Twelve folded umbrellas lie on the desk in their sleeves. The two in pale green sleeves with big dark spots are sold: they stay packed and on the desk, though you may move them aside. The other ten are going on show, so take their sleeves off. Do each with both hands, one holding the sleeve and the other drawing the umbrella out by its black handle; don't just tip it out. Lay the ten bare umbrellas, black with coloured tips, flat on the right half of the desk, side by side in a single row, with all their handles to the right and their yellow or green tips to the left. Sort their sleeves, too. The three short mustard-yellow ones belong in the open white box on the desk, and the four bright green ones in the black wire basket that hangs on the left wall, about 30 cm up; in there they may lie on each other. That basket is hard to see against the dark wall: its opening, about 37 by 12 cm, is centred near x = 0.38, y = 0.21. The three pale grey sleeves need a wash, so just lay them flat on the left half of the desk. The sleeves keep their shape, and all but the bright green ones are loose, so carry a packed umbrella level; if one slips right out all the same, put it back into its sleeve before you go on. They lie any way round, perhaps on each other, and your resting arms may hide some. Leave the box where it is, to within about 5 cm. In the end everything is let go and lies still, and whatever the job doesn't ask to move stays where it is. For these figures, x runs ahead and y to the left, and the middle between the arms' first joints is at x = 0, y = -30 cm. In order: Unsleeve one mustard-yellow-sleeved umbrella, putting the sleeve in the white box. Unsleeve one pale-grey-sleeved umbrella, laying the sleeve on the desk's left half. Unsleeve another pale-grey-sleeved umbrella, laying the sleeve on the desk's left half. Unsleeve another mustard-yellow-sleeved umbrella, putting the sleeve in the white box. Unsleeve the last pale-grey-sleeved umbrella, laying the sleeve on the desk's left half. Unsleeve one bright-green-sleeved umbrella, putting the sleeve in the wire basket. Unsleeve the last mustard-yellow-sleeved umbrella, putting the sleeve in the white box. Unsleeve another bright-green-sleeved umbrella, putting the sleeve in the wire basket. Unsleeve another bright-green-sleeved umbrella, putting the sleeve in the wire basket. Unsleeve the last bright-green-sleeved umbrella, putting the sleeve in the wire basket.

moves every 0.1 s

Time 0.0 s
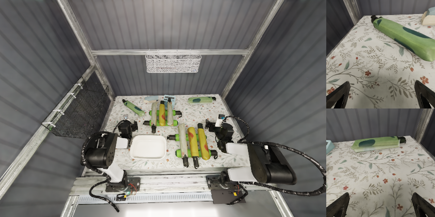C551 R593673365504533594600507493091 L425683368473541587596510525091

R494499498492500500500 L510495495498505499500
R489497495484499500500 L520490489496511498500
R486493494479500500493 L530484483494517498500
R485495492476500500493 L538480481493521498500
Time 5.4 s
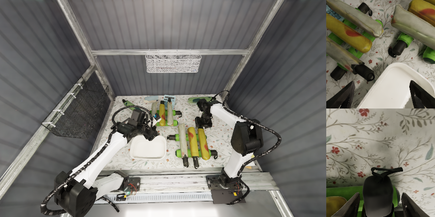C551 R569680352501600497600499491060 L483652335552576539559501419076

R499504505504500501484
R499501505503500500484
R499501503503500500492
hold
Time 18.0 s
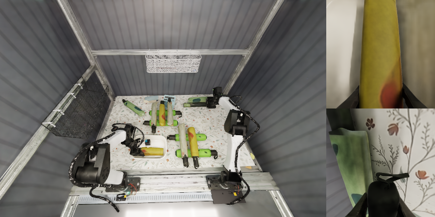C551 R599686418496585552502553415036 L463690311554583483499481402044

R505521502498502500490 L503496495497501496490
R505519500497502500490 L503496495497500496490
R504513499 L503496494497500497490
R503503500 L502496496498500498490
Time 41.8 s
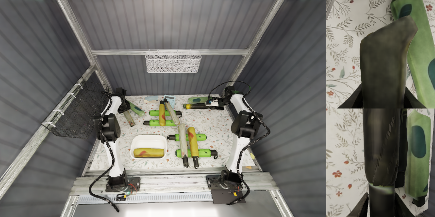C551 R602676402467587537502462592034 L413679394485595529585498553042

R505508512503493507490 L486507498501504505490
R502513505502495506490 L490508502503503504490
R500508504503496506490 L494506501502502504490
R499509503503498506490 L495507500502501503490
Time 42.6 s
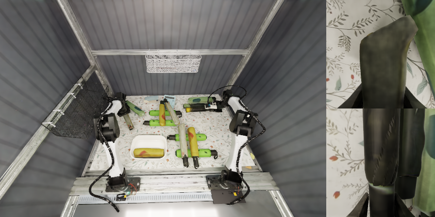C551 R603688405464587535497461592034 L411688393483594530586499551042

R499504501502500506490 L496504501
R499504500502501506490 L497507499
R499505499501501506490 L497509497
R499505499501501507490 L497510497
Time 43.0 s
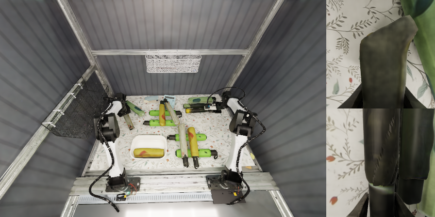C551 R603691405465587535497461592034 L411689394483593531586499551042

R499502501502501506490 L497510497
R499501500501501506490 L497509497
R499499500501501507490 L497509497
R499497499501501507490 L497509497
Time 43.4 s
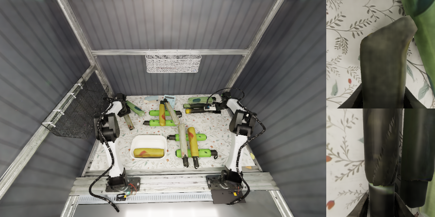C551 R603693405465586536497460592034 L411690394483593532586498551042

R499496499501501507490 L497508497
R499495498500501507490 L497507497
R499495498500501506490 L497507497
R499495498500501506490 L497507497
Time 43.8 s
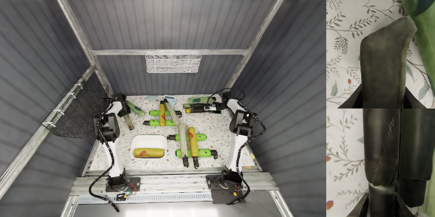C551 R603693405463585537498459591034 L411690394483593532586498551042

R499496498500501504490 L497507497
R498497498499500503490 L497506497
R497498498 L497505497
R498498499 L497504497
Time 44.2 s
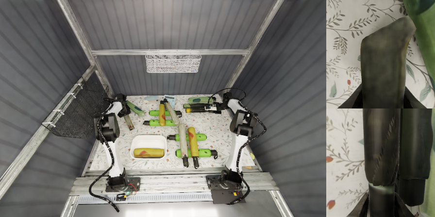C551 R603692405460584537499459591034 L411691394483593532586498551042

R499498501 L498503498
R500498502 L498503498
R500498502 L498503498
R501498502 L498503498
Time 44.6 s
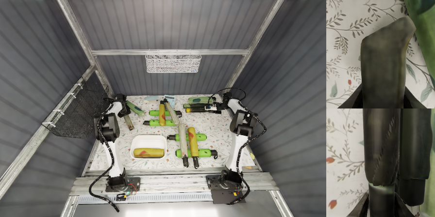C551 R603692405460584537500460592034 L410691394483593532586499551042

R500499502 L499503498
L499503499
L499502499
L499502499
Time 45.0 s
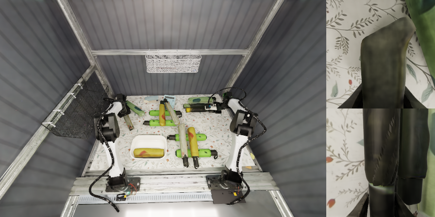C551 R603691405460584537499459591034 L410691394482593531586499551042

R501502500 L500502499
L500502499
hold
hold
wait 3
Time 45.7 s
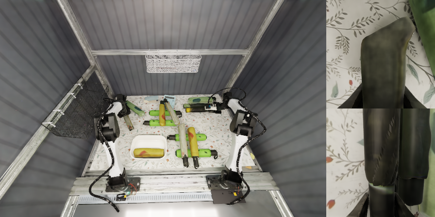C551 R603692405460584537499459591034 L410691393482593531586500551043

R500500500500500500514 L501500500500501500514
R501500500500500500510 L501500500500501500513
R500500500500500500509 L501500500500501500512
R501503498 L503496502
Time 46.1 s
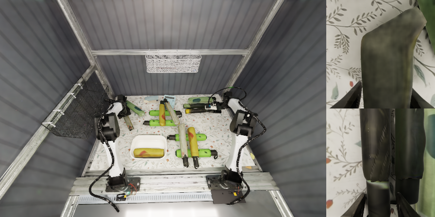C551 R603691406459583538500458591044 L409694392480594529586503550055

R501504497 L503492504503500498500
R502505497 L503491504503500498500
R502496493 L503483504503500498500
R501488490 L503475504503500498500
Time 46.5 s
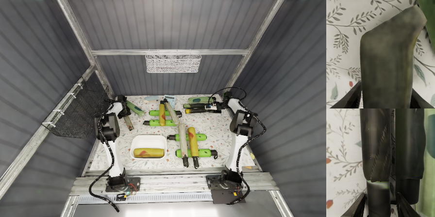C551 R603691405459583537500459591044 L409694392481594528586502550055

R501469479498503498500 L506456503503500499500
R501449471499505498500 L508438503504500499500
R501442470500510497500 L521438500506500498500
R501447474500515496500 L535444495507501498500
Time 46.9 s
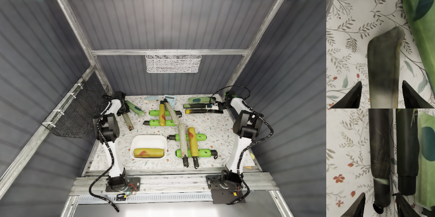C551 R601683399459584536503461592044 L409685393481594529586502551055

R502465476497518495500 L544455490507502497500
R502482479495519495500 L550469488506502497500
R502489483495520495500 L549479487505501496500
R499488485496520495500 L547482489506500496500
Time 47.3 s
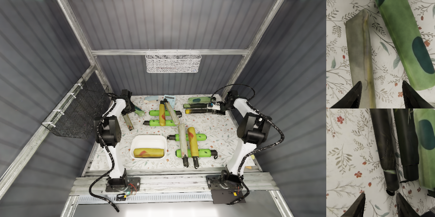C551 R601676390468587537520468593044 L426677389485593533589498546055

R498484486498520495500 L545480492508500496505
R499482487499520495500 L545476494510499496505
R500482487499520495500 L545474495511499497500
R501483488499520495500 L545474496511499497500
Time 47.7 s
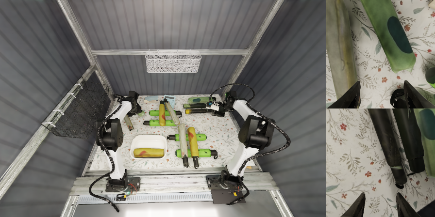C551 R599674384477590537536472589044 L440675385488592537590494544059

R500485487498521496500 L545475495511499497500
R500485486498521496500 L544476495511499497500
R500485485498521496500 L543476494510498496500
R500485484498521496500 L543476494510498496500
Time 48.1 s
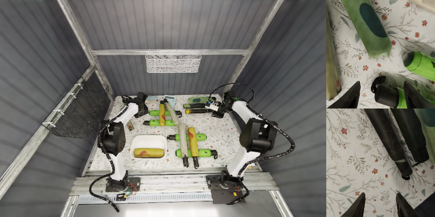C551 R598672380485592537551475582044 L455672382491590542591490541059

R500486483498521497500 L543476494510498496500
R500487481497520497505 L543477493510498496505
R500487481497520497505 L543477492510498496505
R499487480496520497500 L542477492510498496500
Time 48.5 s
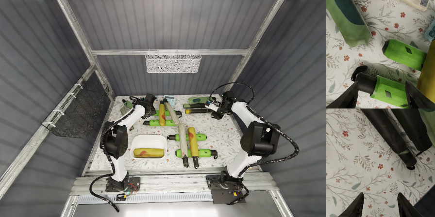C551 R596669375492593535565479573048 L469670379495588546591486538064

R499487480496521498500 L542476492510498496500
R499488479496521498500 L542476493510498495500
R500488478496521498500 L542475493510497495500
R499488477496521499500 L542474494510497495500
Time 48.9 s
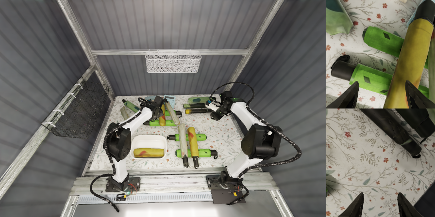C551 R595668371497595531577482562048 L481669376497587549592483536064

R499488477497520499500 L543472495510497495500
R499488477497520499500 L545471497511498494500
R499488477497520499500 L544475496510498494500
R499488478497520499500 L544482495508497495500
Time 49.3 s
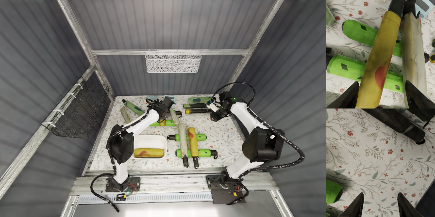C551 R593665364500596527588487545048 L497663372502583556592476532064

R499489479497519499500 L541486496507497496500
R500490483498515498500 L530489499505497497500
R501491485499513498500 L523495498503497498505
R502491487499512498500 L519499498503496499505
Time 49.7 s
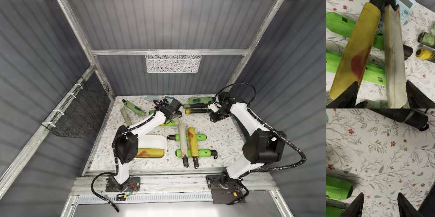C551 R591664360502597522594491532048 L508661370505580559591472531067

R502490488500510498500 L518501498502496499500
R502491489500509498500 L517501498502497500500
R502490491501507497500 L516499498
R502490492501506497500 L513497499503498499500
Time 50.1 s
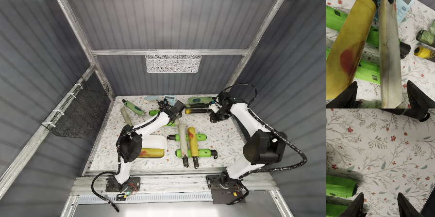C551 R591663358502598520597493524048 L513663369504580560591472531068

R502490493502505497500 L511497499502498499500
R502491493502504497500 L511497499502498499500
R502490494502504497500 L511498500
R502491493502504496500 L511498500
